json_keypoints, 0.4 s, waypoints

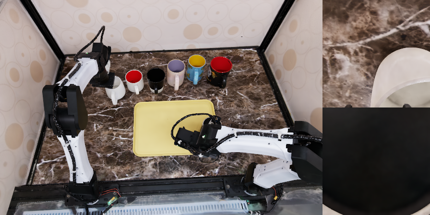R 164 -151 61, 40 -24 -89, -48 -88 2, 15. L 472 280 76, 27 10 -96, -10 -99 -13, 45. Camera -111 33 837, 51 -1 -86, -5 -100 -2
{"right": {"points": [115.9, -122.6, 167.1, 172.1, -135.6, 60.5, 155.5, -166.0, 61.0]}, "left": {"points": [439.9, 268.3, 191.4, 468.6, 247.7, 72.2, 475.4, 311.8, 80.4]}}

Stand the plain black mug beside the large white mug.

{"right": {"points": [125.7, -119.3, 232.7, 179.9, -123.0, 125.2, 171.0, -140.8, 123.2]}, "left": {"points": [426.8, 262.6, 296.4, 466.3, 217.7, 187.4, 469.4, 283.0, 181.4]}}
